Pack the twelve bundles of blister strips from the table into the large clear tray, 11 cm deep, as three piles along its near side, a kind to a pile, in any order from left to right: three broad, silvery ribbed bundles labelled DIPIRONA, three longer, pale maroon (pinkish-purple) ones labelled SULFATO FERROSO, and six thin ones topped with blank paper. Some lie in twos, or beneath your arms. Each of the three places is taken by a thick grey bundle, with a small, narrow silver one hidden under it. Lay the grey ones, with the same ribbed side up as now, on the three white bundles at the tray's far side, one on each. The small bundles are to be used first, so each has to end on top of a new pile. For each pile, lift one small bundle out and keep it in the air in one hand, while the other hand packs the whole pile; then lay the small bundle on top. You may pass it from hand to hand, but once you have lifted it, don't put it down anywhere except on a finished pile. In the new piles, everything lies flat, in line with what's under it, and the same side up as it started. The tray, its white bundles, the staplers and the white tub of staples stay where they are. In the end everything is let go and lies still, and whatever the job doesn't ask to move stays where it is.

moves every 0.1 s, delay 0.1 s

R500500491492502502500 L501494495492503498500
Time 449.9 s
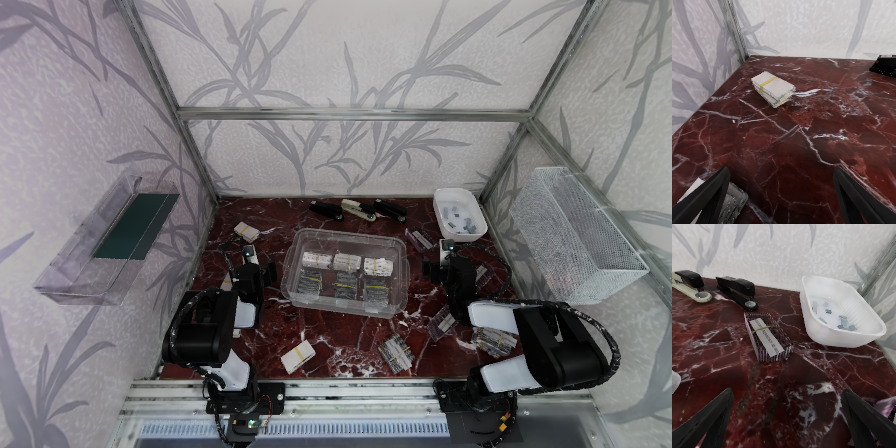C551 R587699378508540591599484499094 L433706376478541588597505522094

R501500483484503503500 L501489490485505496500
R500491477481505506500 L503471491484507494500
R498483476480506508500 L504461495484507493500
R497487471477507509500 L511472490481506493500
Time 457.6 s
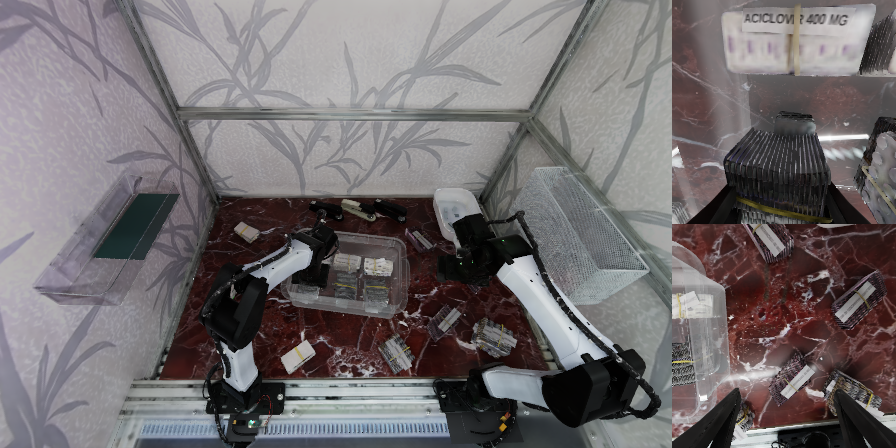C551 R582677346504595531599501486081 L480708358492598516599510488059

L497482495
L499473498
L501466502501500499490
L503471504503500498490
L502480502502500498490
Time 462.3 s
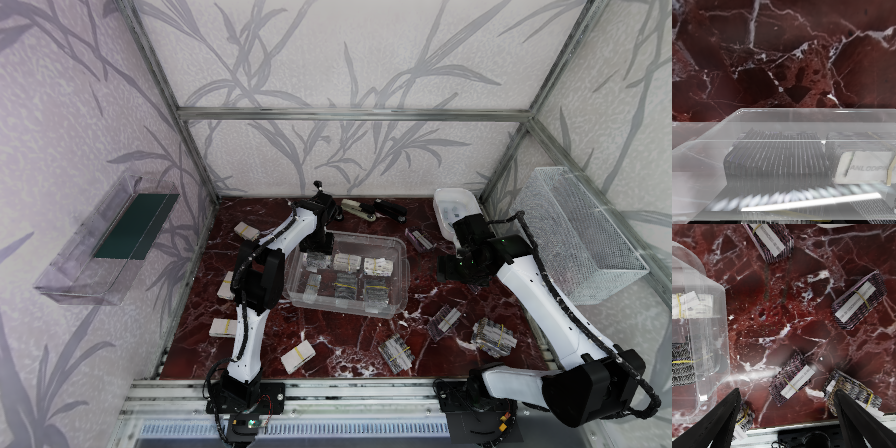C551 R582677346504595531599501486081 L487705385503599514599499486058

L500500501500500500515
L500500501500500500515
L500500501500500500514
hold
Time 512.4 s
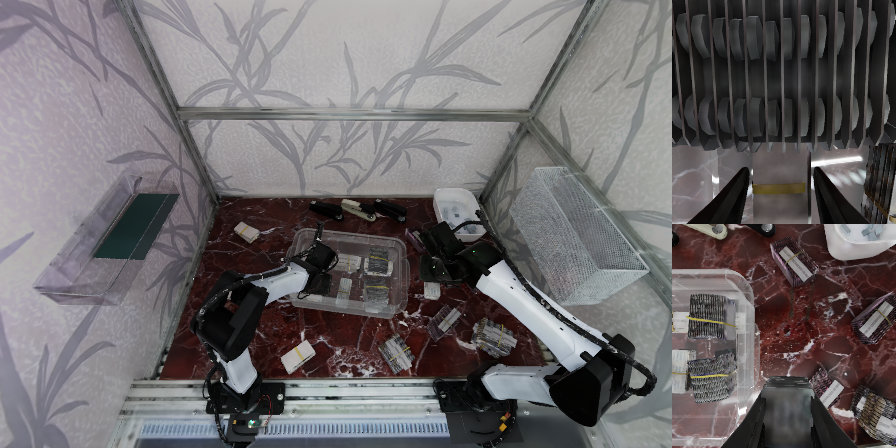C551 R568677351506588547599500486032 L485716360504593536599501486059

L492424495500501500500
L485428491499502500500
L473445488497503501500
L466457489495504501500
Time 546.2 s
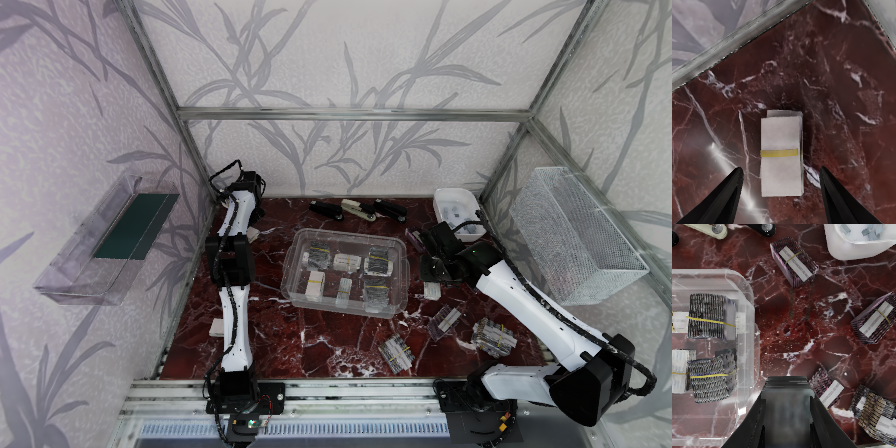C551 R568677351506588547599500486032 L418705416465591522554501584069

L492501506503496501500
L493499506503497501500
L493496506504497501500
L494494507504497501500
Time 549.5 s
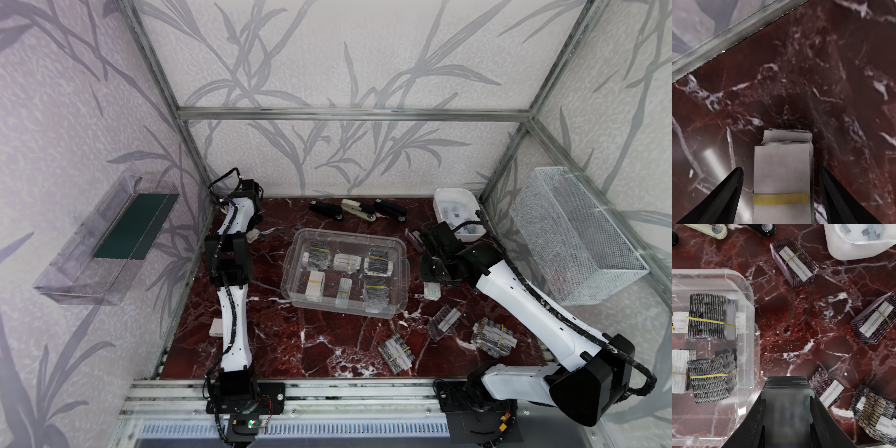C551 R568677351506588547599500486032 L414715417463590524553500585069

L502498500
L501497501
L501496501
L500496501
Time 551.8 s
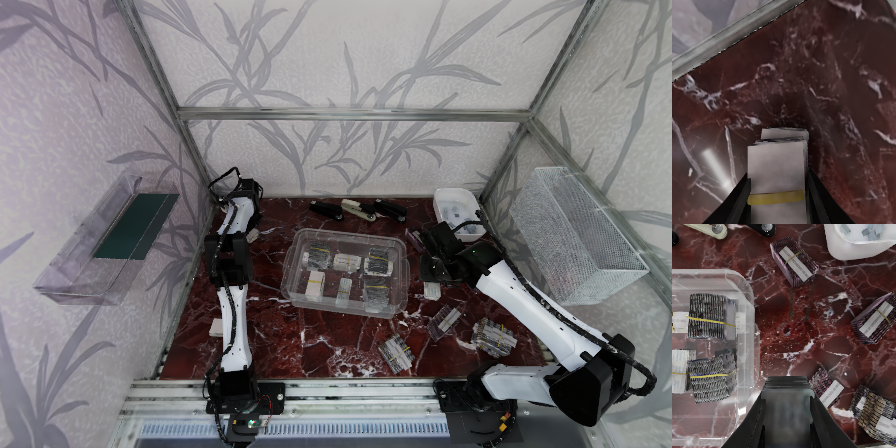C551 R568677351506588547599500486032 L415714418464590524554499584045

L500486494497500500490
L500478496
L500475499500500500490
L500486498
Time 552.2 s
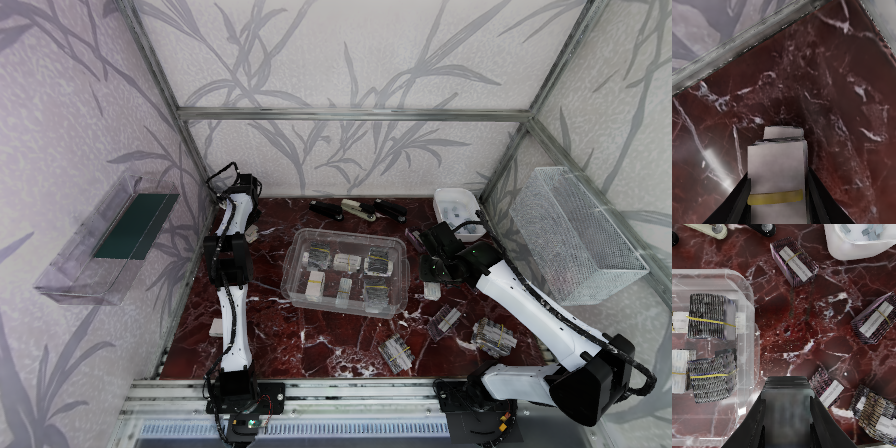C551 R568677351506588547599500486032 L415707419464589526554497584045

L501503493496500500490
L501507493495500500490
L500506496497500500490
L500506498
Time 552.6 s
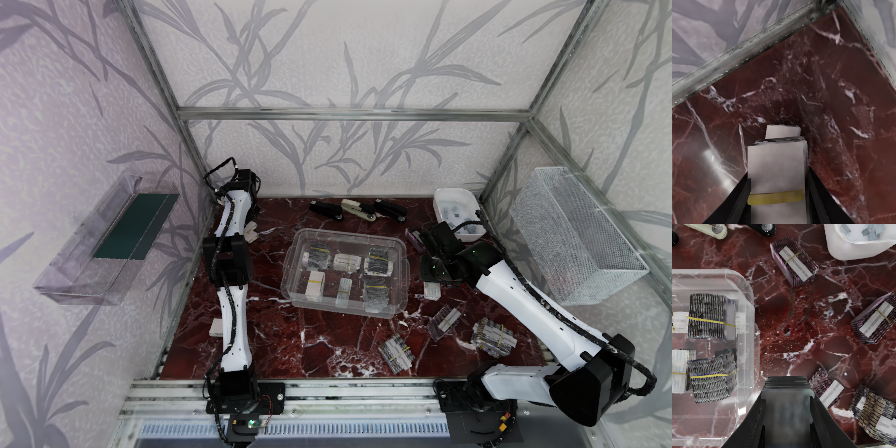C551 R568677351506588547599500486032 L415703418464590526554498584045

L500509498
L500509498
L500508498
L500508498
L500508498
L500508498
L500507498
L500506499
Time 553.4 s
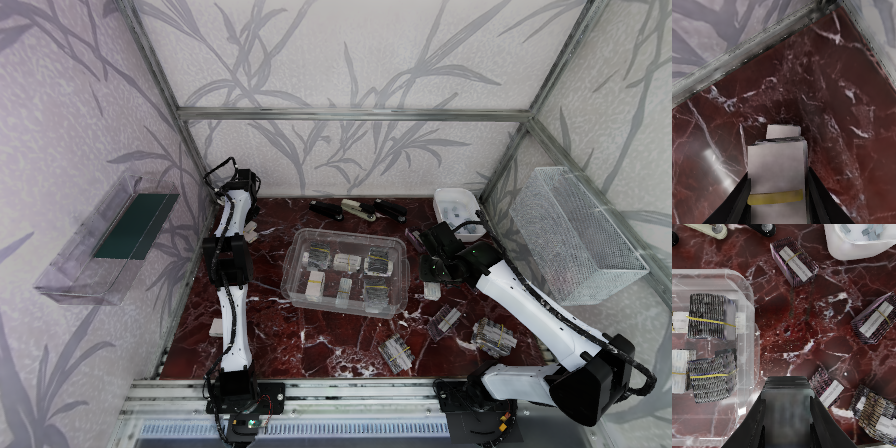C551 R568677351506588547599500486032 L415703418464590525554498584045

L500505499
L500504500
L500503500
hold
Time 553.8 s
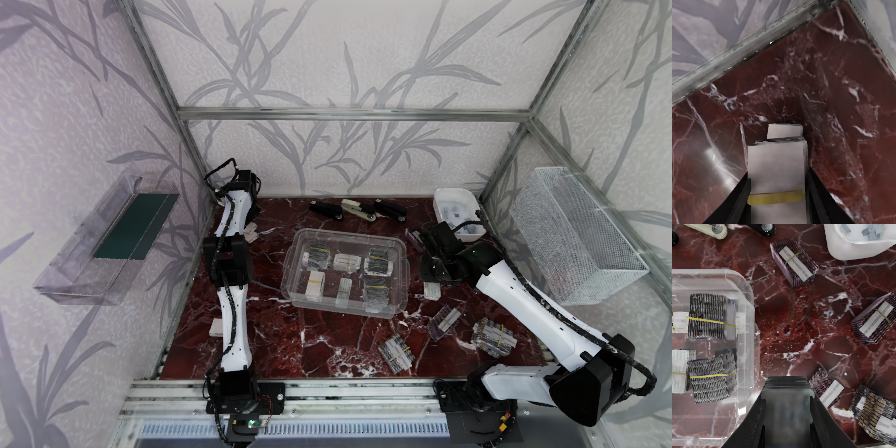C551 R568677351506588547599500486032 L415705417464590524554499584045

hold
hold
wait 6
L509487496501505500490
L518476491501510500490
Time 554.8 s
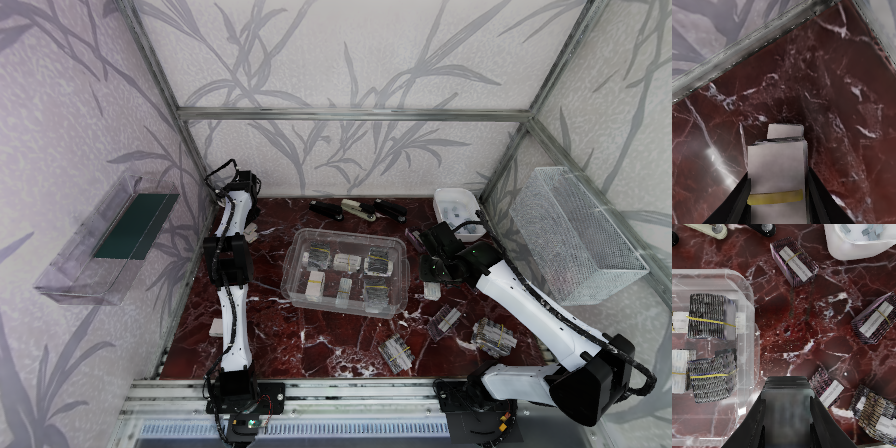C551 R568677351506588547599500486032 L415706417464590524554500584045

L526468483501514500490
L534454483505517500490
L540448485508519499490
L530458493509514499490
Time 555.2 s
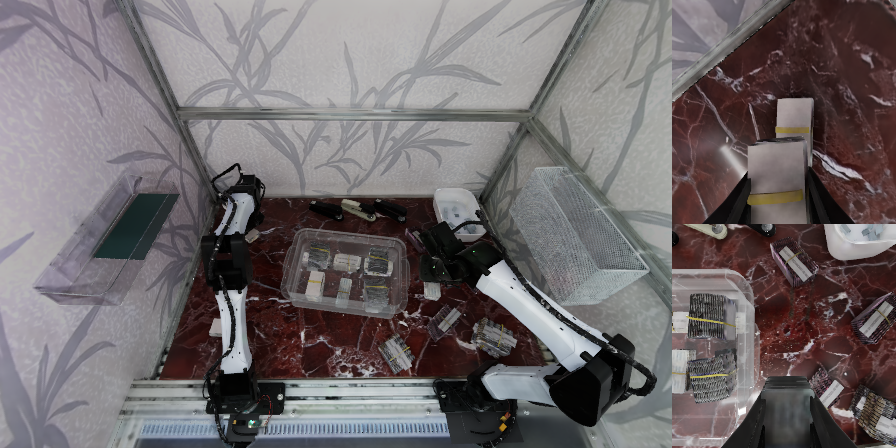C551 R568677351506588547599500486032 L421703409466591522563505578045

L529467492507514498490
L529474487504514498490
L534474479502516498490
L530472486504513498490
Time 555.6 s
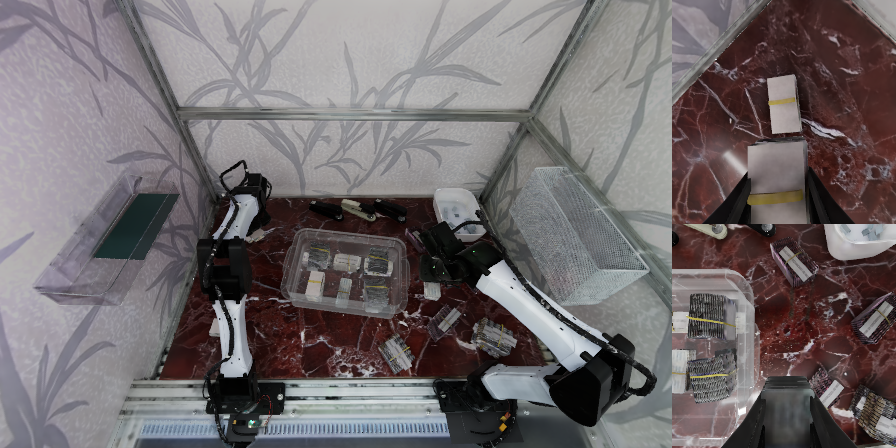C551 R568677351506588547599500486032 L428697404469591527572504569045

L531469486506514498490
L532471483506515498490
L536473476504517498490
L530475485505513498490
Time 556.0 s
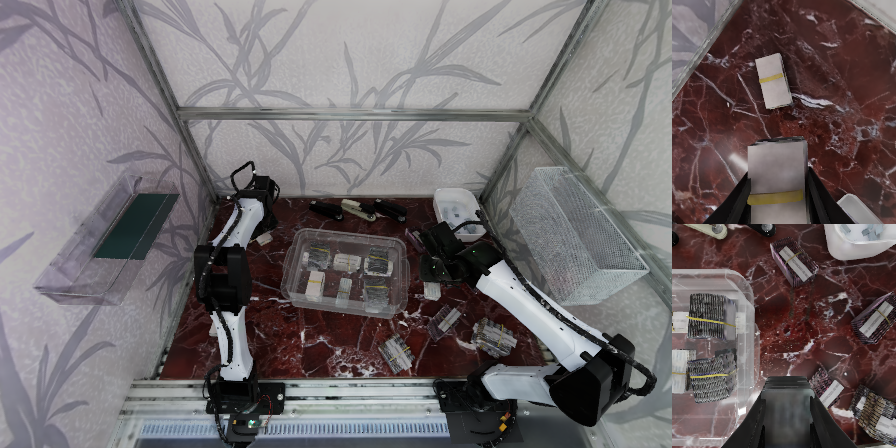C551 R568677351506588547599500486032 L437692397473591531581504559045

L531476486506514497490
L532480482505514498490
L537482475504516498490
L531480483505513497490
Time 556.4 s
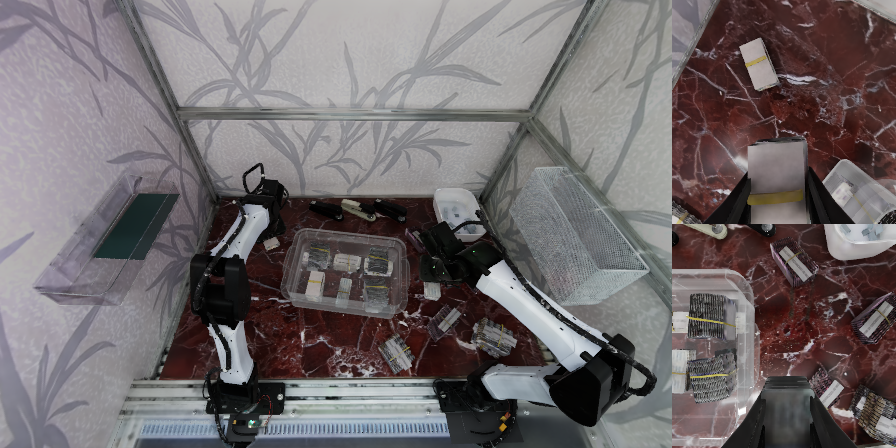C551 R568677351506588547599500486032 L446688390477591534588504548045

L531480484506513497490
L532483482505514497490
L537486476504516498490
L531486483504513497490
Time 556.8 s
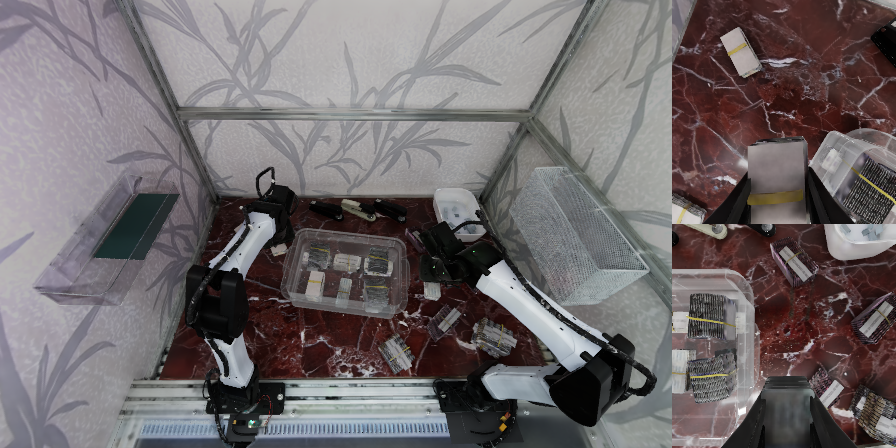C551 R568677351506588547599500486032 L454686384482591538593503536045

L531486483505513497490
L532488481505513497490
L537490475505516497490
L532488482505513496490
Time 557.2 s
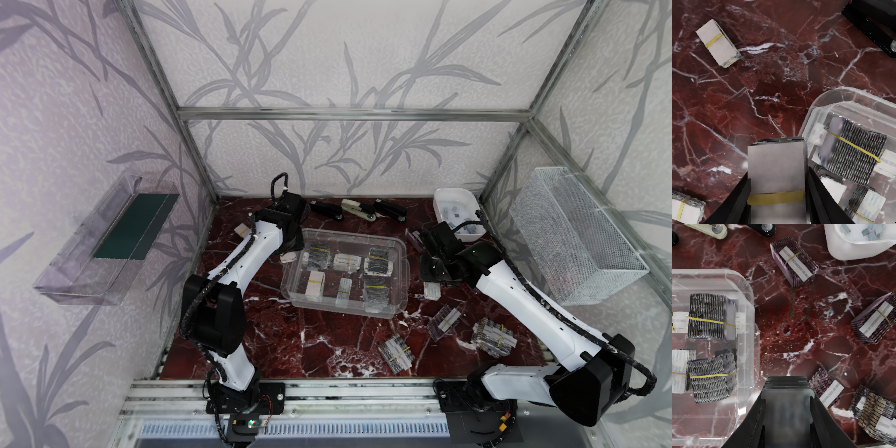C551 R568677351506588547599500486032 L464685377487591540597503523045

L530491484506513496490
L532497483505514496490
L537502477504516496490
L539508477504517495490
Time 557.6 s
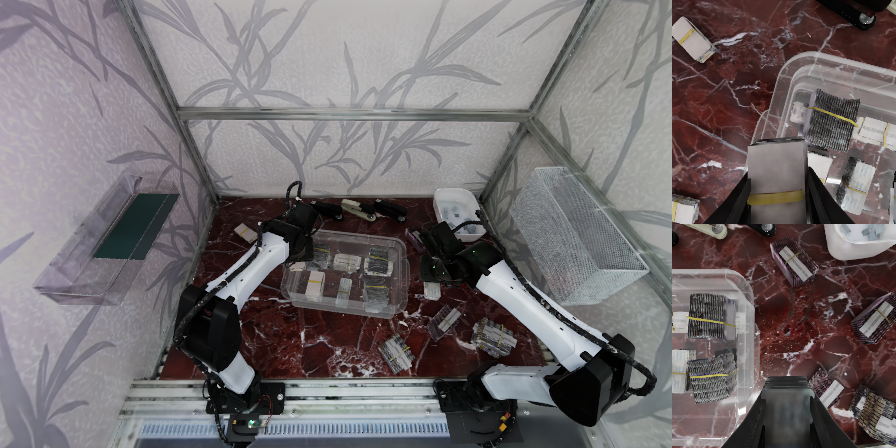C551 R568677351506588547599500486032 L472685369493590542599503510045

L536512480505517494490
L532516482504516494490
L527518488504513494490
L522516495505509494490
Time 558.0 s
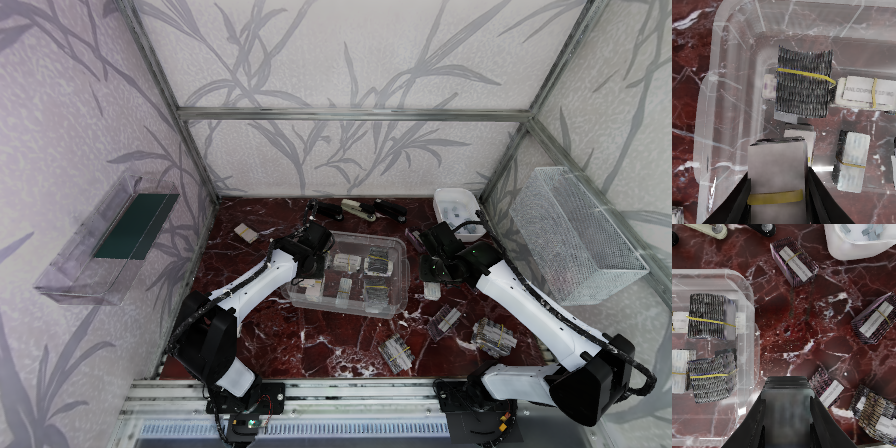C551 R568677351506588547599500486032 L481693361500591542600503494045

L517513499505507494490
L515508501505505494490
L513506502505504494490
L511505501504503495490
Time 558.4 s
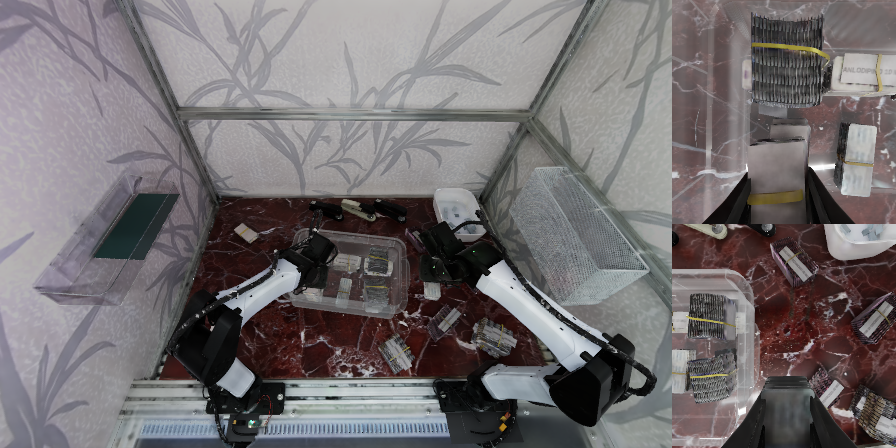C551 R568677351506588547599500486032 L483700358503591542599502489045

L509505500502503496490
L508503500502503496490
L508504500501503497490
L507507499501503497490
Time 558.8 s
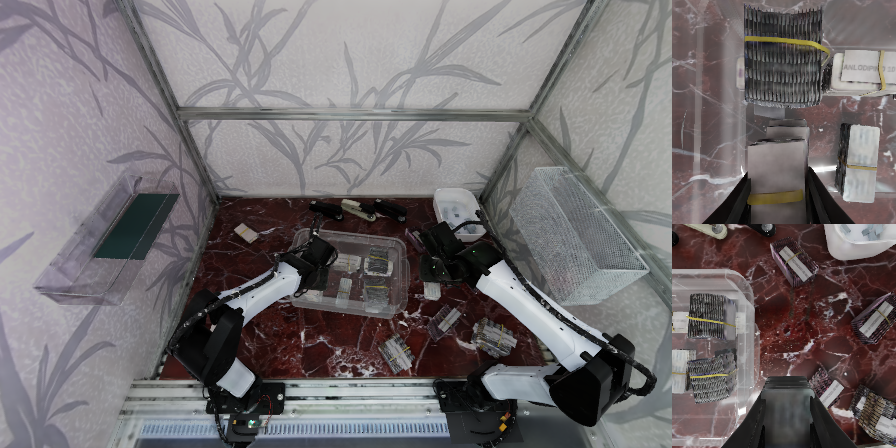C551 R568677351506588547599500486032 L484703358504590543599501488045

L506508499500502497490
L506507498500502497490
L507504499500502497490
L507501500501502497490
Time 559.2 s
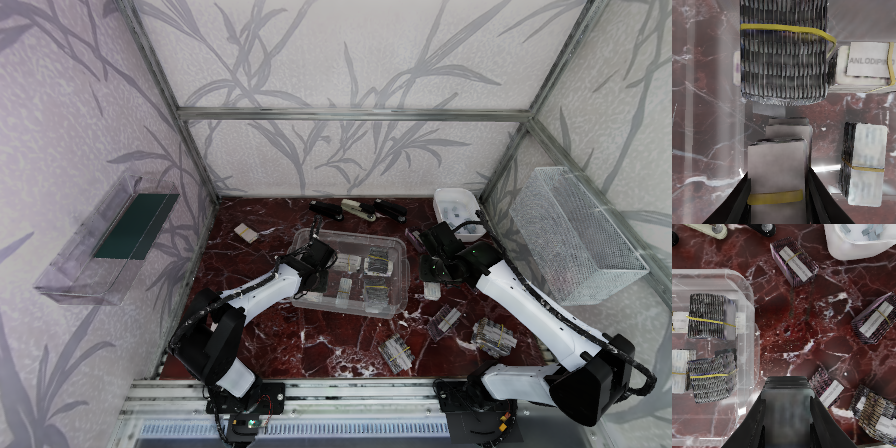C551 R568677351506588547599500486032 L483705358504590543599502488045

L507500500501502497490
L507501500501502497490
L507501499500502497490
L506500499500502498490
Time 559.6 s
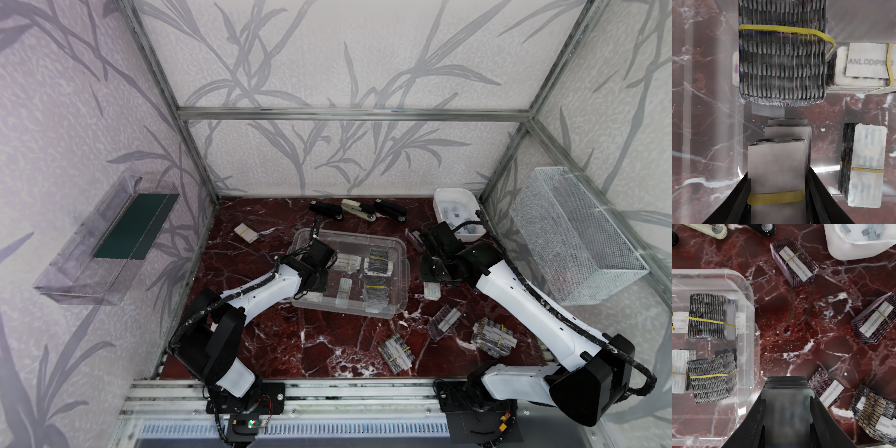C551 R568677351506588547599500486032 L484705358504590543599501488045

L505499500
L503500500
hold
hold
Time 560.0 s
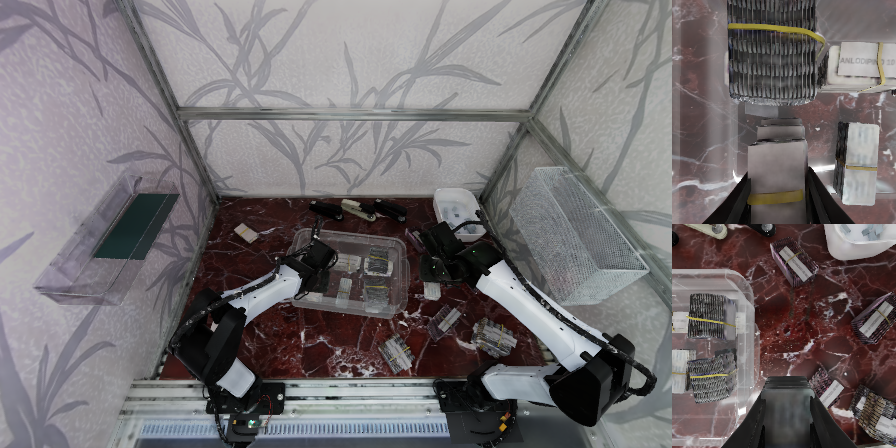C551 R568677351506588547599500486032 L485705358507590543599499486045

hold
hold
L499500500500500500515
L499500500500500500515
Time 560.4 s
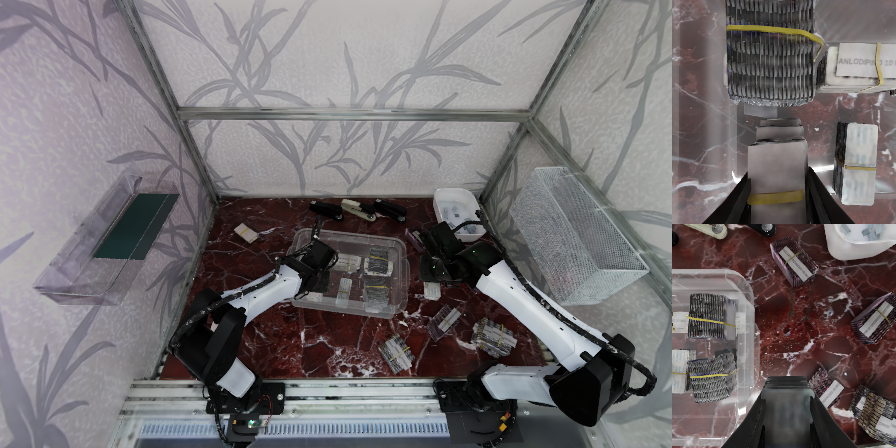C551 R568677351506588547599500486032 L485705358507590543599499486045

L499500500500500500514
hold
hold
hold
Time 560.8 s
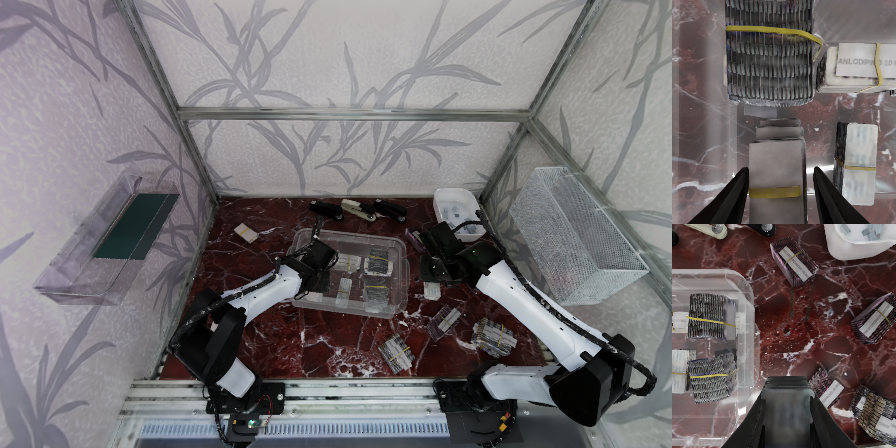C551 R568677351506588547599500486032 L485705358507590543599499486058

L497487496498500501500
L495473493497500502500
L492456498497497502500
L490442505500495500500
L481447513501491500500
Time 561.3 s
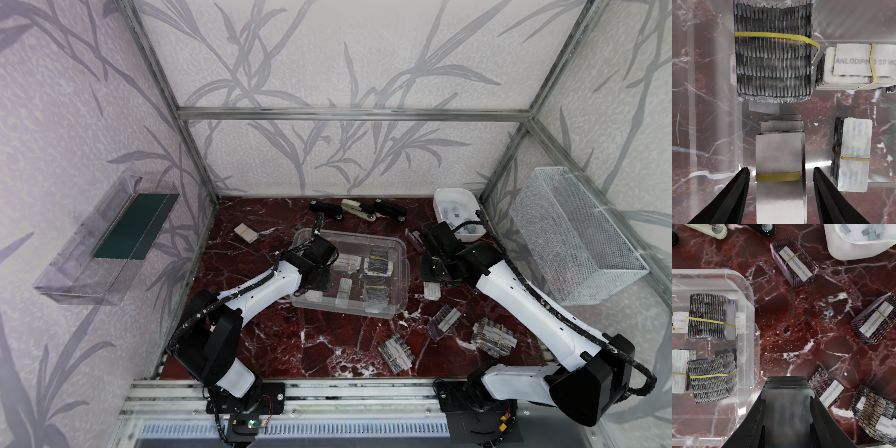C551 R568677351506588547599500486032 L485699358505591541599500486058

L471460517500487501500
L467473517499485501500
L465482519498484501500
L464488523498483501500
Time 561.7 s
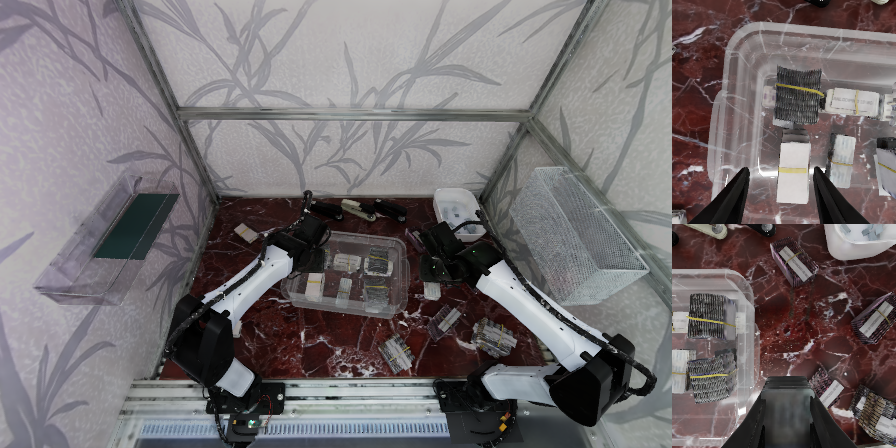C551 R568677351506588547599500486032 L479686364503590544600499496058

L462490526498481501500
L472492518499486501500
L472493518500486501505
L468495520500485501505
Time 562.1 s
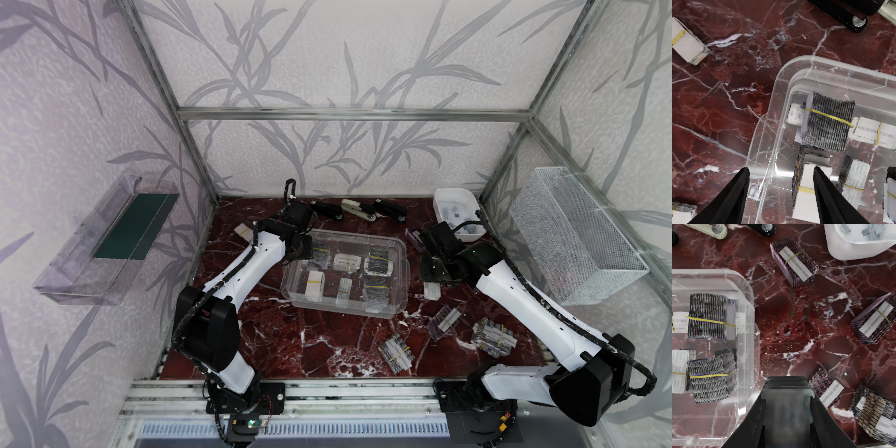C551 R568677351506588547599500486032 L470684372497590542599499510059

L461495528500482501500
L469495522500485501500
L470497520500485501505
L468499520500484501505
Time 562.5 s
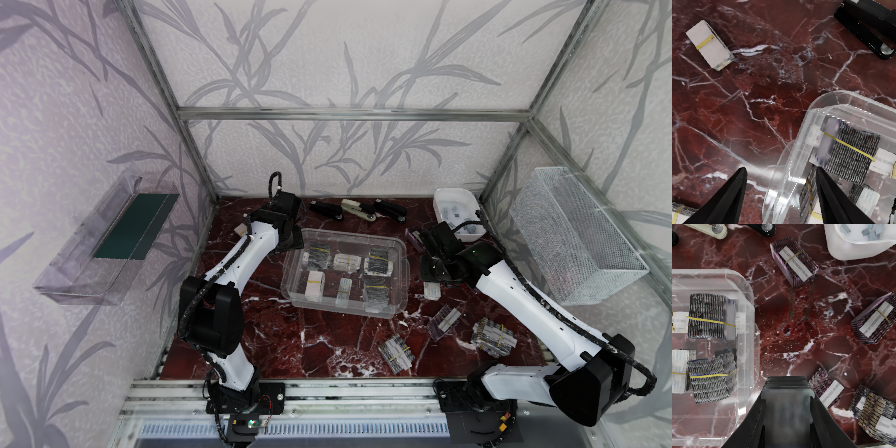C551 R568677351506588547599500486032 L461685380492591541597498524064

L463501526500482501500
L467500520500484502500
L468502519500484502500
L468503519500484501500
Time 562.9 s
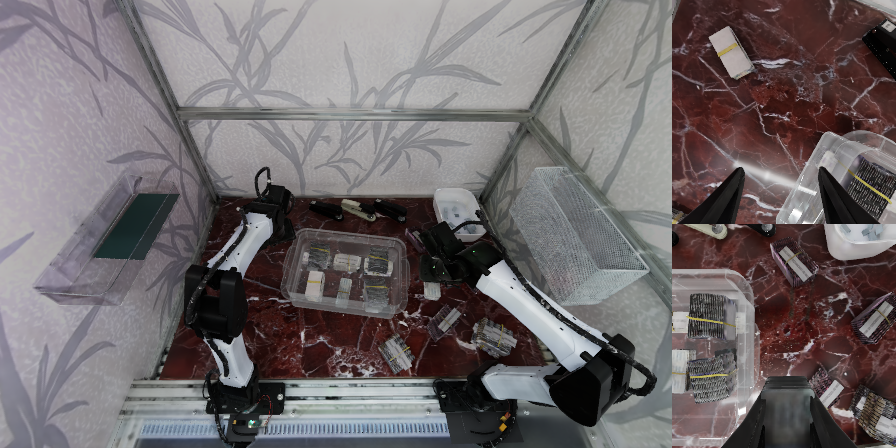C551 R568677351506588547599500486032 L453687387486591539593498537067

L463504525500481501500
L468503518500484501500
L469505517499484501500
L468507517499484501500
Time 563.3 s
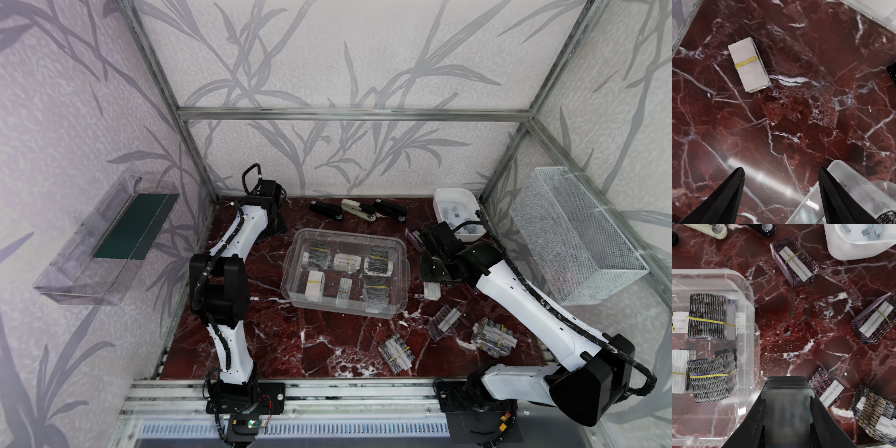C551 R568677351506588547599500486032 L444690394482591536587498549067

L463510524499481501500
L458515523498480502500
L458517520498479502500
L460516518498480501500
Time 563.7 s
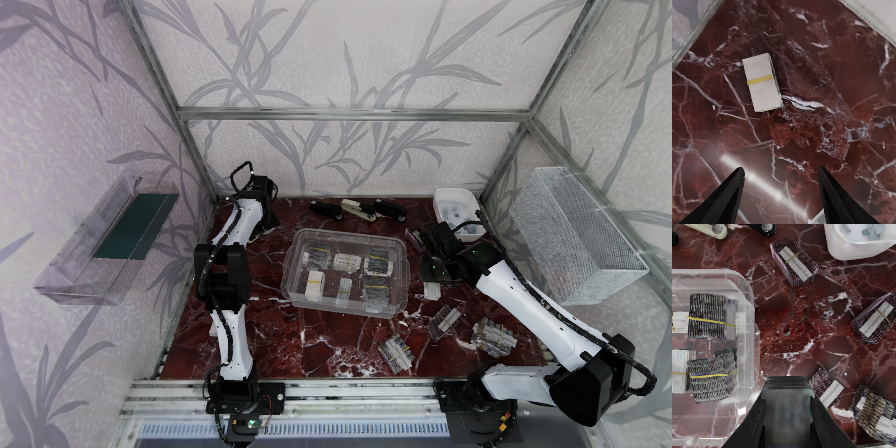C551 R568677351506588547599500486032 L435695402477592533579498561067

L461515519498480501500
L463514519499481501500
L467513515498483502500
L472511509498486502500
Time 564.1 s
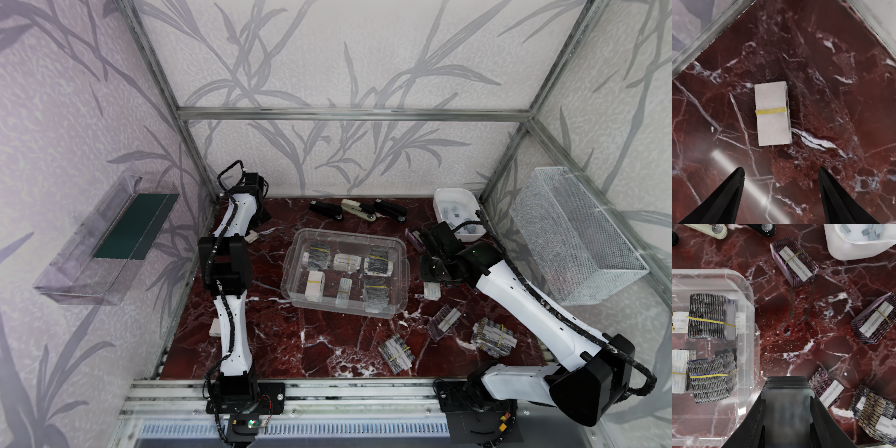C551 R568677351506588547599500486032 L426701411474592529568497573067

L479505503498489502500
L482506499498491502500
L484507498498493502500
L485509500498493502500
